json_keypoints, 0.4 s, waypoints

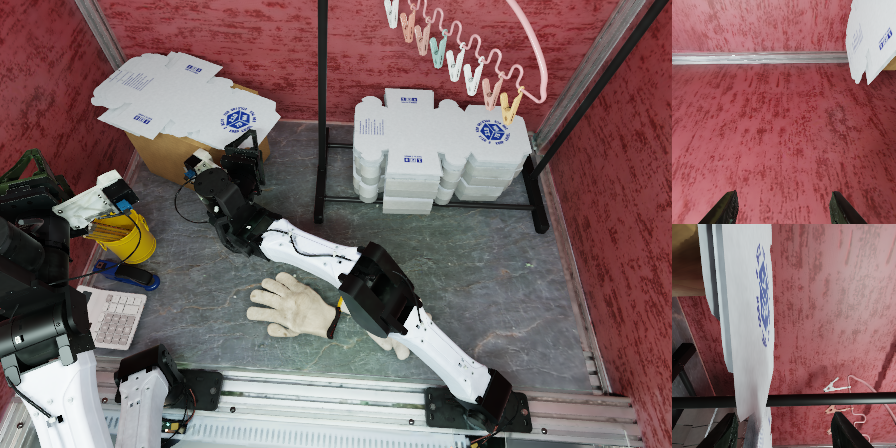R 444 173 240, 99 -11 0, 0 -1 100, 53. L 229 403 411, 93 37 1, 0 1 -100, 54. Camera -88 -23 853, 50 2 -86, 6 -100 1
{"right": {"points": [324.7, 186.1, 240.7, 443.9, 173.0, 204.0, 444.0, 172.3, 276.9]}, "left": {"points": [117.3, 358.1, 410.4, 228.8, 403.2, 374.3, 228.6, 402.4, 448.3]}}

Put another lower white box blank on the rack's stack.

{"right": {"points": [328.2, 185.6, 234.6, 447.4, 172.4, 197.3, 447.6, 172.3, 271.1]}, "left": {"points": [117.4, 358.2, 410.4, 229.0, 403.2, 374.5, 228.6, 402.3, 448.5]}}
